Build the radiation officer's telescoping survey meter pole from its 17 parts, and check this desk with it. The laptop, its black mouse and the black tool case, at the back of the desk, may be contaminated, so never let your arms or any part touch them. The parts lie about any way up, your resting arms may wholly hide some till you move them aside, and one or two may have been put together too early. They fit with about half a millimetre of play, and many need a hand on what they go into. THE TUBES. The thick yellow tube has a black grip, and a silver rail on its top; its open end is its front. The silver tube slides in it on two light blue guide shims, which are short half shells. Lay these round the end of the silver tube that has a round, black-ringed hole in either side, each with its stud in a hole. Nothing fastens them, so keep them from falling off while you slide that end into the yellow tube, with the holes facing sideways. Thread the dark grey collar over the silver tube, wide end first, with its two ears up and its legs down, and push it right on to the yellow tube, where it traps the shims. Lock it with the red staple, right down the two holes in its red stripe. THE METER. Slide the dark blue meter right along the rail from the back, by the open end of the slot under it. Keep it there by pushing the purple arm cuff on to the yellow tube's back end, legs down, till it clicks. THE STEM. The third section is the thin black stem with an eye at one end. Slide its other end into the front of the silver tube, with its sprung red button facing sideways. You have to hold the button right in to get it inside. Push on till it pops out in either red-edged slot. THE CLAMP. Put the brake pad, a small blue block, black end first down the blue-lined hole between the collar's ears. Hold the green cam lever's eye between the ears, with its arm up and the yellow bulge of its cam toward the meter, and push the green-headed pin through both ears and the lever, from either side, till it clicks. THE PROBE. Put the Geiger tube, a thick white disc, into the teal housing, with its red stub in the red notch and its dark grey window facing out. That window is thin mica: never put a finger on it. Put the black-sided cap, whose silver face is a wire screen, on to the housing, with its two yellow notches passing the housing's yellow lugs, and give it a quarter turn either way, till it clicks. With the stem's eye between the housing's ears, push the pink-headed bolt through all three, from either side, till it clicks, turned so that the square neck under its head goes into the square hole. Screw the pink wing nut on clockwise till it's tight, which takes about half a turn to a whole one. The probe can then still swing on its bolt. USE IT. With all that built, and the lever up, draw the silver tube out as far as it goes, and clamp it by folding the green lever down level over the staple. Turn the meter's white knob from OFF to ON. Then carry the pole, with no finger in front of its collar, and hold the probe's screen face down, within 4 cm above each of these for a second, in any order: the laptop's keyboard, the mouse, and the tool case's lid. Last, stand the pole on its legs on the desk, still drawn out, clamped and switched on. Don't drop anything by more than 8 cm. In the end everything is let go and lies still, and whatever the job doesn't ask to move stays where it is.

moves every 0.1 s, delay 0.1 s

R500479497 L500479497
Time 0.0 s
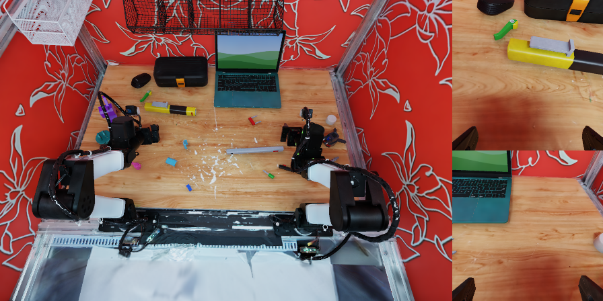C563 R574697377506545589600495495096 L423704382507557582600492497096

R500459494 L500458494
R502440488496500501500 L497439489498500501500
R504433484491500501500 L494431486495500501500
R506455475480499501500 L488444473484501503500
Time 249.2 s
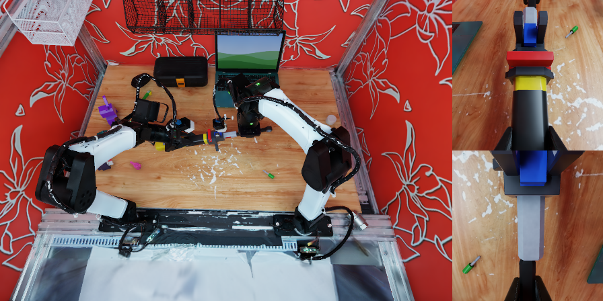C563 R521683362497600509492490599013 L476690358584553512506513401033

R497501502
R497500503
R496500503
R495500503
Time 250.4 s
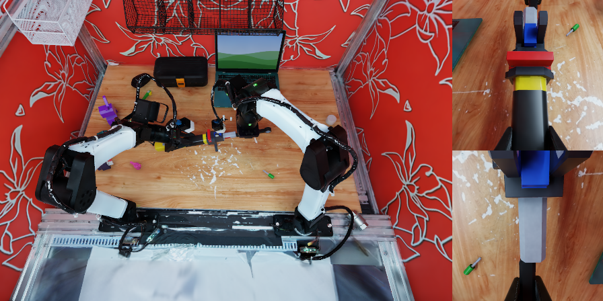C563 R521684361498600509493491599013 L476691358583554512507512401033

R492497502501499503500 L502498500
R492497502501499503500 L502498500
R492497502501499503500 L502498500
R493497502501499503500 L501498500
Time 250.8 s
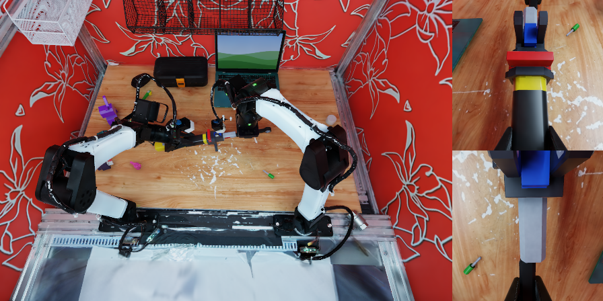C563 R520684362499600509493491599013 L476691358583554513507512401033

R494498501501499503500
R494499500 L502499499
R494499500 L502499499
R495499500 L501499499
R495499500
R495499501 L501499499
R495499500
R495499500 L502499499
R496499500 L502499499
R496499500 L502499499
R496499500 L502499499
R496499500 L502499499
R496499500 L502499499
R496499500 L502499499
R496499500 L502499499
R496499500 L502499499
R498499501 L502499499
R501499502 L502499499
R502499503 L502499499
R504498504500498503500 L502499499
R507498505500498503500 L502499499
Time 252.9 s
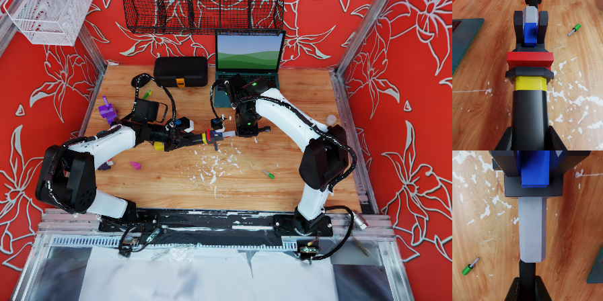C563 R520684362498600510492490599013 L476690358583554513507513401033

R507498504500499503500 L501499499
R507499502 L501500498
R507499502 L501500498
R507499502 L501500498
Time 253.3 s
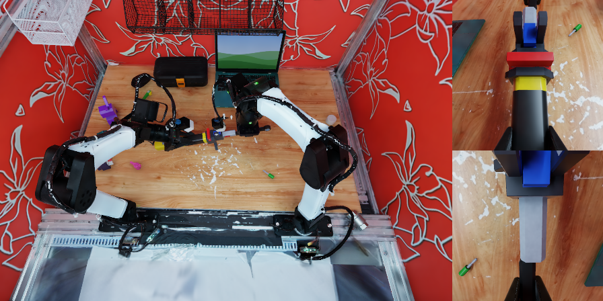C563 R520684363496599509490490599013 L476690359583554514507514401033

R507499502 L501500498
R507499502 L501500498
R507498502 L501500498
R507498501 L501500498
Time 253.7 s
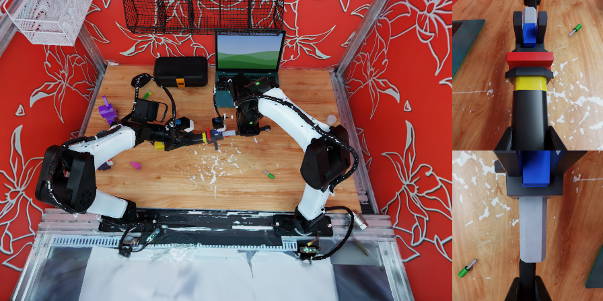C563 R520684363494599509490490599013 L476690359583554514507514401033

R506499501 L501500497
R506499501 L501501497
R506500501 L500501497
R505500501 L500501497
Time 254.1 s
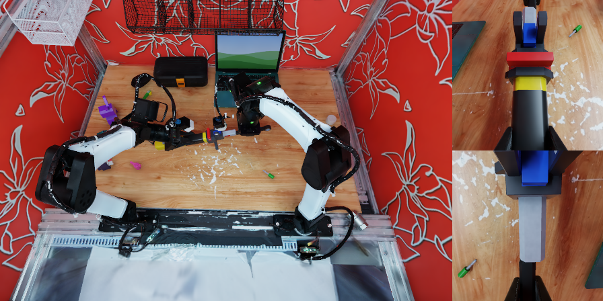C563 R520684363493599509491490599012 L476690359584553514507514401033

R505500500 L500501498
R507501500500500496500 L498502500
R507501500500501496500 L498502500
R507501500500501496500 L498502500
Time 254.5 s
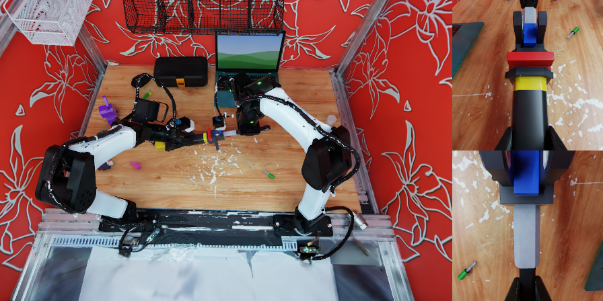C563 R520683363491599509491490599012 L477690358584553513506513401033

R509499500501501495500 L498501500
R510497500501501495500 L499501500
R507497500501501495500 L500500500500500500490
R504498500501501496500
R502498500500500497500
R501498500
